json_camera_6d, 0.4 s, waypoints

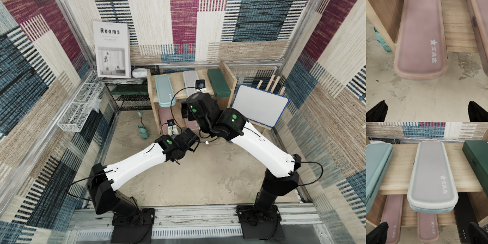R 56 -79 646, -13 -48 87, 99 -12 8, 92. L -48 89 782, -15 -15 98, 97 -20 12, 92. Camera 897, -2 -64 -77
{"right": {"position": [0.056, -0.079, 0.646], "rotation": [-0.066, -0.870, -0.489, 0.989, -0.121, 0.081], "gripper": 0.092}, "left": {"position": [-0.048, 0.089, 0.782], "rotation": [-0.181, -0.967, -0.181, 0.971, -0.205, 0.121], "gripper": 0.092}}

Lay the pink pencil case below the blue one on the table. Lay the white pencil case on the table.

{"right": {"position": [0.061, -0.076, 0.647], "rotation": [-0.073, -0.870, -0.487, 0.992, -0.112, 0.051], "gripper": 0.092}, "left": {"position": [-0.054, 0.087, 0.778], "rotation": [-0.169, -0.965, -0.199, 0.966, -0.202, 0.159], "gripper": 0.092}}
